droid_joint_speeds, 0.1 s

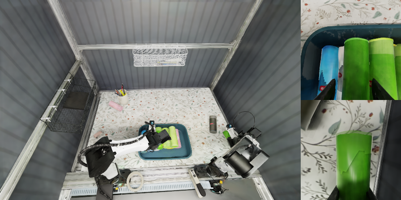R joints -58 75 33 -25 -12 -65, 174 -510 45, 38 -21 -90, 12 -96 27, 33. L joints -65 88 54 -39 -32 -58, 217 58 96, 59 0 -81, -1 -100 -1, 49. Camera -124 90 908, 63 -4 -77, -6 -100 0

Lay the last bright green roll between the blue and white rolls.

[0.14, -0.40, 0.20, -0.59, 0.05, 0.15, 1.00, 0.71, -0.63, -0.16, -0.26, 0.36, 0.66, 0.27]
